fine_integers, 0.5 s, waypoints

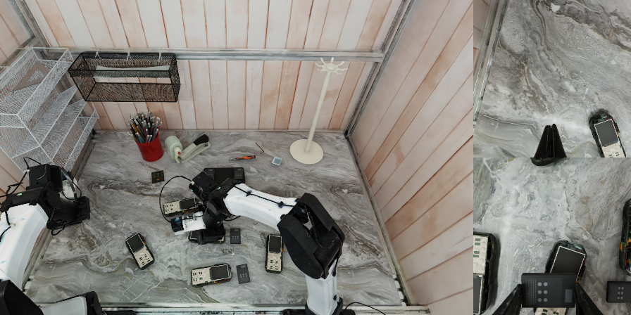R 237 28 70, -7 38 -92, 96 26 4, 53. L 262 384 140, 35 11 -93, 29 -96 0, 0. Camera -120 -73 870, 64 -1 -77, -1 -100 0
23670,2839,7032,-17043,-22531,-3896,5324,26195,38385,14030,-30011,-4525,-5742,0

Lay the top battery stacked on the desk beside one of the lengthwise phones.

20724,14004,6240,-12447,-25021,-3190,4774,26194,38388,14033,-30012,-4524,-5740,0
